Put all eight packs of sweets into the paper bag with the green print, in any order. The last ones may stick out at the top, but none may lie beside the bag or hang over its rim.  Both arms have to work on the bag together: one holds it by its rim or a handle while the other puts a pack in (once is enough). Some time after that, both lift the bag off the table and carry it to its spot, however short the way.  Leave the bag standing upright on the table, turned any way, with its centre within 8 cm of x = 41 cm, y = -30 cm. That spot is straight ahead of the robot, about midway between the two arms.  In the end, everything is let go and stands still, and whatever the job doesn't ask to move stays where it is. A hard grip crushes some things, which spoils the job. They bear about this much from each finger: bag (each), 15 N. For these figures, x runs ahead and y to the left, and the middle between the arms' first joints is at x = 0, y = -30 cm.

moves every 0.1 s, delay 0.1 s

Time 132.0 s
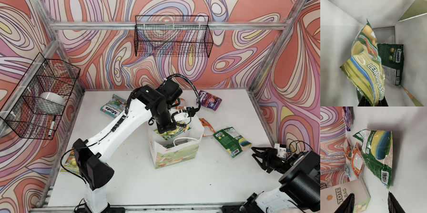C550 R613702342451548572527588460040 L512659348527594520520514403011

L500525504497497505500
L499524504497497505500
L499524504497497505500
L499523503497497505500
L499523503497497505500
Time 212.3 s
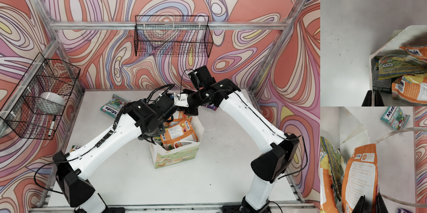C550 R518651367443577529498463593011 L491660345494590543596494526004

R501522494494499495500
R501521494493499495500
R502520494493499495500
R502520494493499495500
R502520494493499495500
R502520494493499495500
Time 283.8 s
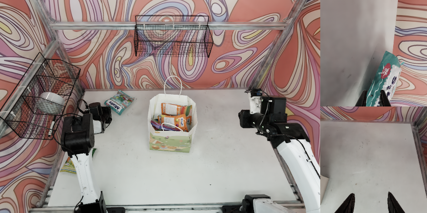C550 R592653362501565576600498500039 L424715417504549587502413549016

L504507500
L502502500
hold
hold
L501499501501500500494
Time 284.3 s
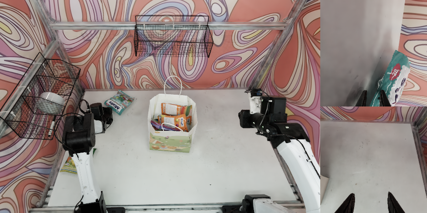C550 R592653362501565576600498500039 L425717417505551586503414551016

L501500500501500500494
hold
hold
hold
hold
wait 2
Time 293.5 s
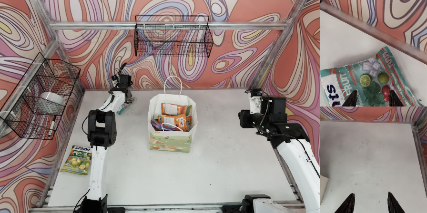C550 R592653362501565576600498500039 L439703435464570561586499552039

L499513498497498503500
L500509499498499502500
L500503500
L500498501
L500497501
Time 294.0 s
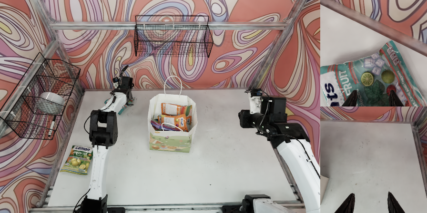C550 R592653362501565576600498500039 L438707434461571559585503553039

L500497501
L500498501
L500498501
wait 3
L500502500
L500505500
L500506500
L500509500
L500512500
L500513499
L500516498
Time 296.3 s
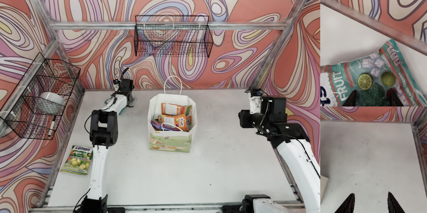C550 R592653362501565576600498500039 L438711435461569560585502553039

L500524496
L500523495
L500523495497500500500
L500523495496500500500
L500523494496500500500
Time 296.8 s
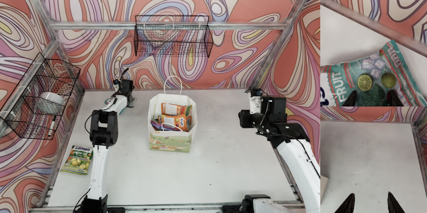C550 R592653362501565576600498500039 L438711436460568561585501553039

L500522494496500499500
L500500500500500500500
L500500500
hold
hold
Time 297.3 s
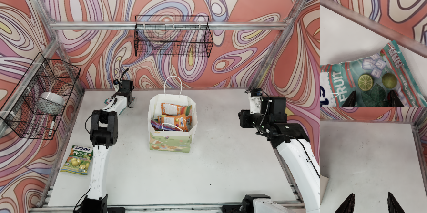C550 R592653362501565576600498500039 L438711436460567562584501554039

L501506499
L502512498497501499500
L502515495495503498500
L503519492494506497500
L504518486490513496500
L506518480487520494500
L507517473482525493500
L506517468480528493500
L506516465478529494500
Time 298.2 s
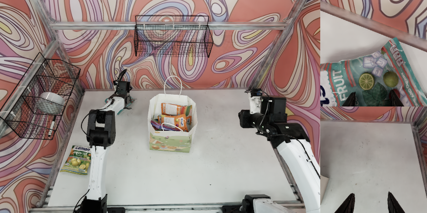C550 R592653362501565576600498500039 L438712435471570565591500541039

L507516461477529495500
L507515459476528496500
L507514456475528497500
L507514453474528498500
L506512452474528499500
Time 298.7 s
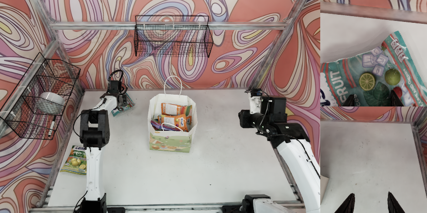C550 R592653362501565576600498500039 L439713431490579561599501514039

L506511451474528500500
L505510450474528500500
L505510450474528501500
L505510451475527502500
L505510455477527502500
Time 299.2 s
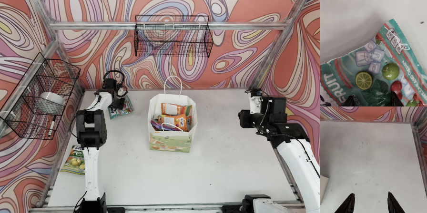C550 R592653362501565576600498500039 L439713421505590544598504480039

L505510458479527503500
L504509459479527503500
L503508459480527503500
L503508459481528504500
L502507458481528504500
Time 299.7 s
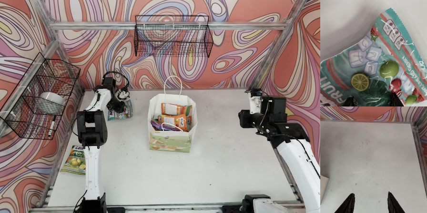C550 R592653362501565576600498500039 L440713414509596528587506451039

L502507460482528505500
L502507462482527506500
L502506463483528506500
L500506463484528507500
L501506464485528507500
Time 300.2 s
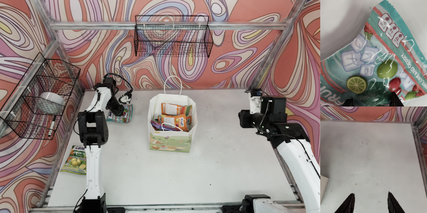C550 R592653362501565576600498500039 L440713408509599515567505426039

L501505465486528508500
L501504467487529507500
L501504468488529507500
L501503470489529505500
L501502472489530504500
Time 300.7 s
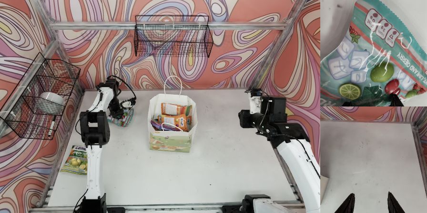C550 R592653362501565576600498500039 L440714404502600508539507408039

L501502475490530503500
L501502476490530502500
L502501478491531501500
L503501480492531500500
L503501481492531500500
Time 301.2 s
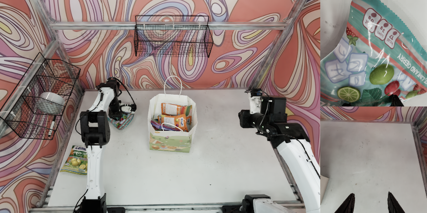C550 R592653362501565576600498500039 L440715402499600505506505400039

L503501481492531500500
L503497482493529500500
L504494482494528500500
L504479483497520499500
L504465483500513499500
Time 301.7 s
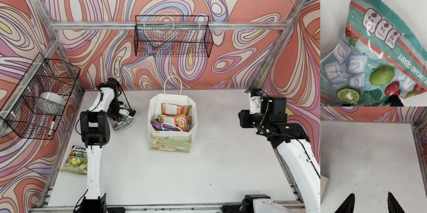C550 R592653362501565576600498500039 L440715401499600505474504403039

L504452485502507499500
L504438488506504499500
L504441492506503498500
L504449494506502498500
L504462494504502498500
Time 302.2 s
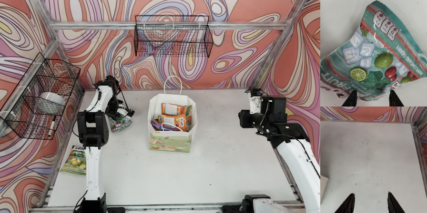C550 R592653362501565576600498500039 L440707399499600506467505406039

L504472493502501498500
L504473494
L504473494
L504474496503501498500
L504478498504501498500
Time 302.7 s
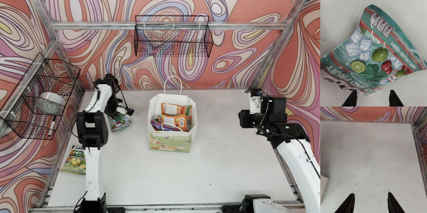C550 R592653362501565576600498500039 L440703398499600506466505406039

L504487500503501499500
L503498500
L502507500
L500509500
L499509500
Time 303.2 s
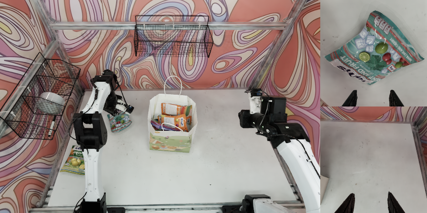C550 R592653362501565576600498500039 L441696397500599511465510407039

L499508500
L499508500
L499508500
L499508499
L499508499
L499507499
L499504501
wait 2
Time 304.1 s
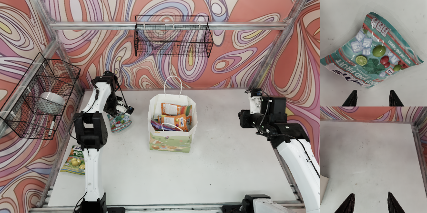C550 R592653362501565576600498500039 L441699397500600508465508406039

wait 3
L503499501501492497500
L505499500502485493500
L507499499503478491500
L509498498504475489500
L509488501507473489500
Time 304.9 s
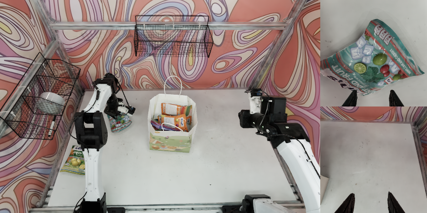C550 R592653362501565576600498500039 L443703396503600506477507403039

L509478504510472488500
L508473507511471488500
L508475507510471488500
L508478506509471488500
L508481505509471488500
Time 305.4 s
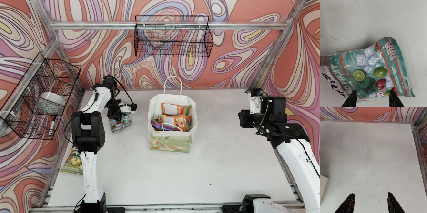C550 R592653362501565576600498500039 L445704394512599512509511401039

L508480505509471487500
L508478507510471487500
L507477509510471487500
L507477510510471487500
L507478510510471487500
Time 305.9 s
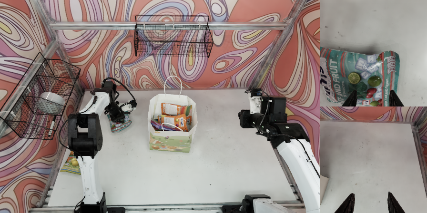C550 R592653362501565576600498500039 L448705392518597519542510410039

L506478509510471487500
L507477509511471486500
L507476510511472486500
L507476511511472486500
L507476512511472486500
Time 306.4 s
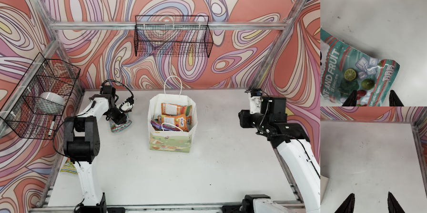C550 R592653362501565576600498500039 L450705391521593528570505429039

L506476511511472486500
L506476511512472485500
L507475511512473485500
L508474512512473485500
L508474512513474485500
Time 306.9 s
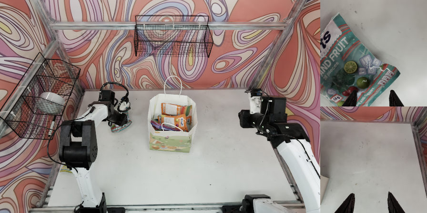C550 R592653362501565576600498500039 L450705389522590538590496457039

L507474512513474485500
L506475511513473485500
L504474512513473485500
L503473512513473486500
L501473512513473486500
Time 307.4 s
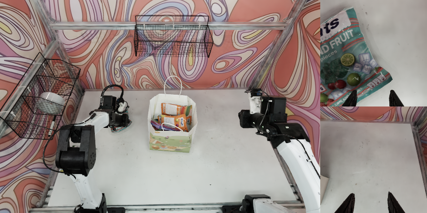C550 R592653362501565576600498500039 L453706388523585548597482485039

L500473512514473486500
L500474511514472486500
L499474510514472485500
L499473510515472485500
L497473510515472485500
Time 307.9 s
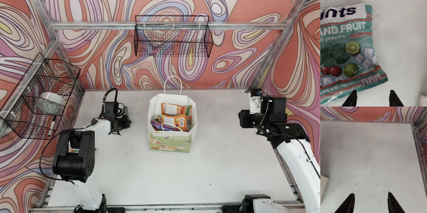C550 R592653362501565576600498500039 L455706385520579557593467514039

L497472510515473485500
L496472510516473485500
L496472509516473485500
L495473508516473484500
L495472509517472484500
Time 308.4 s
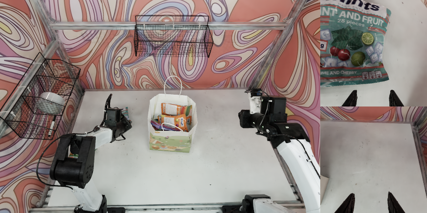C550 R592653362501565576600498500039 L455707383514574566579451538039

L494472508517472483500
L494472507517472483500
L493472506517473483500
L493472505518473483500
L492473504518473483500
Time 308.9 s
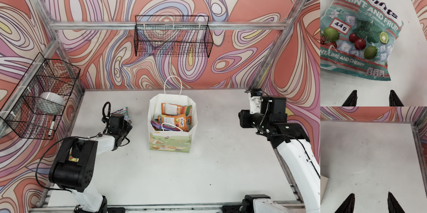C550 R592653362501565576600498500039 L455708380505568573555437555039

L492473504518473483500
L491473504518472482500
L491473503518472482500
L491474502518474483500
L491474501518475484500
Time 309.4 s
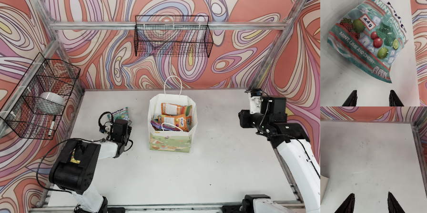C550 R592653362501565576600498500039 L455709377495562578526425561039

L491475503517479486500
L491475502516479487500
L491476502516479486500
L492477501515481488500
L493478502513485491500
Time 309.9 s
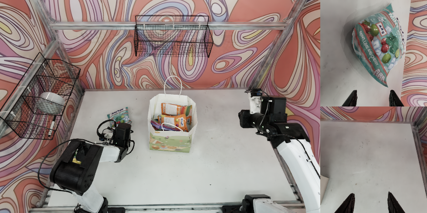C550 R592653362501565576600498500039 L454708375486558581501419558039

L493478504512489495500
L494478505510493497500
L495479505509495498500
L496480505509495499500
L496480505509496499500
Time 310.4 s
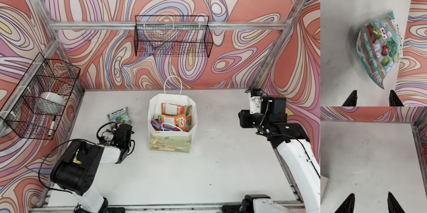C550 R592653362501565576600498500039 L453708375483555581492417555039

L497482504508497499500
L498487503505498499500
L499494502
hold
hold
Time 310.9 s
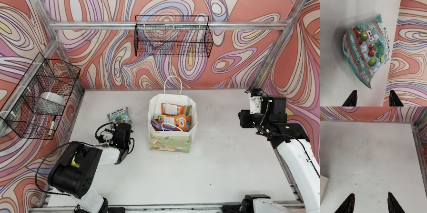C550 R592653362501565576600498500039 L452703376480549585490413548039

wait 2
L506510504500498500500
L512519509500495500500
L516527513499493500500
L515528516500491500500
L508519516502491500500
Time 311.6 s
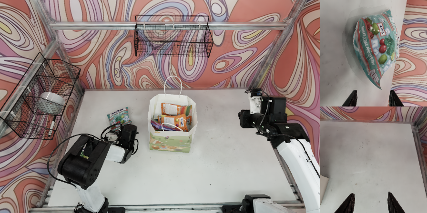C550 R592653362501565576600498500039 L456709378478551583489414550039

L503514513503492500500
L498511510502494500500
L496510509501496500500
L496509511
L495507513
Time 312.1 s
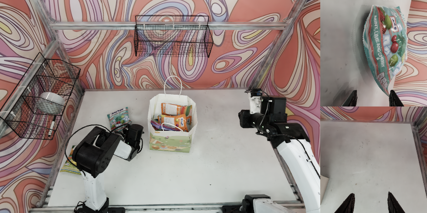C550 R592653362501565576600498500039 L458714382473550582486413547039

L494506515
L493506515
L493508515499500501495
L495509515498502501495
L496509515498502501494
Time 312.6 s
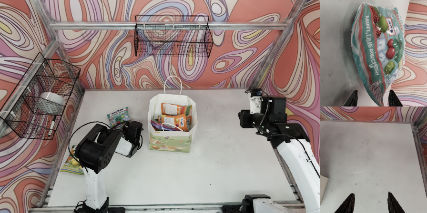C550 R592653362501565576600498500039 L456715387470548583484412545036

L497509515497503501495
L499508511497503501500
L499508508497503501494
L499508506497503501495
L498507508497502501494
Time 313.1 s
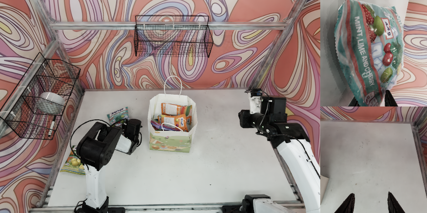C550 R592653362501565576600498500039 L455715390470547583484412545027

L498505509497502501494
L498503510497502501494
L497503510496502501494
L497506507495502501495
L498507504495502501500
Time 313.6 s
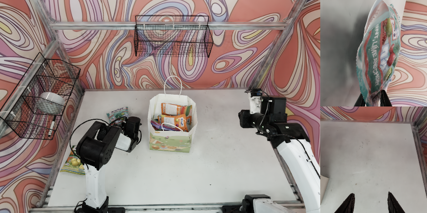C550 R592653362501565576600498500039 L454713393470546584484411543017

L499509502495503501500
L500509501495503501500
L500509501496503501500
L500509501496503502500
L500508501496502501500
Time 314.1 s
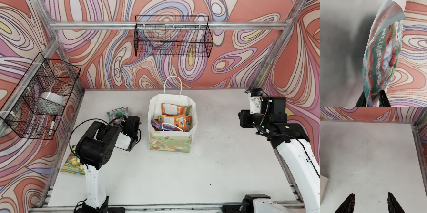C550 R592653362501565576600498500039 L454713394471547583484412544016

L500507500497502501500
L500506499
L500504499
L500502499
hold
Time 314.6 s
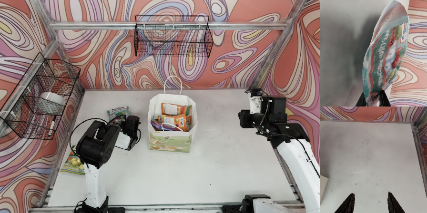C550 R592653362501565576600498500039 L454715394472549582486413547016

hold
hold
L500500499500499500495
L499500499500499500495
hold
hold
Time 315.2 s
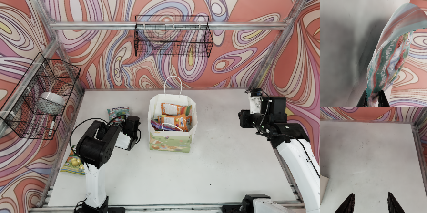C550 R592653362501565576600498500039 L454715394472550582486413547013

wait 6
L499490500
L499479500
L499458500
L500439500
L501423504503500500500
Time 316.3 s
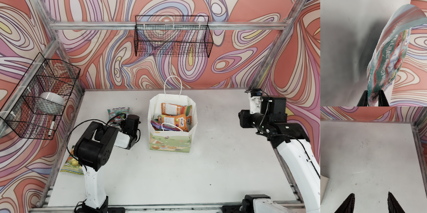C550 R592653362501565576600498500039 L454712393472552580486415551013

L501417505504500499500
L500440504503500500500
L499465501
L499484500
L499490500
